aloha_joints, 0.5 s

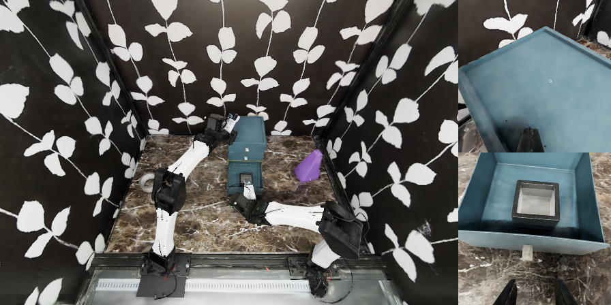R joints 60 95 54 -21 40 46, 272 -44 84, 73 -1 -69, 3 -100 5, 36. L joints -22 122 111 -16 16 10, 554 18 235, 66 -59 -46, -67 -74 0, 0. Camera -113 52 907, 62 -1 -78, 0 -100 1
[-0.385, 2.138, 1.937, -0.288, 0.277, 0.174, 0.00, 1.054, 1.657, 0.940, -0.374, 0.694, 0.808, 0.38]

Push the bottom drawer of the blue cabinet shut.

[-0.381, 2.149, 1.925, -0.357, 0.273, 0.169, 0.00, 1.000, 1.872, 0.857, 0.185, 0.846, 0.668, 0.38]
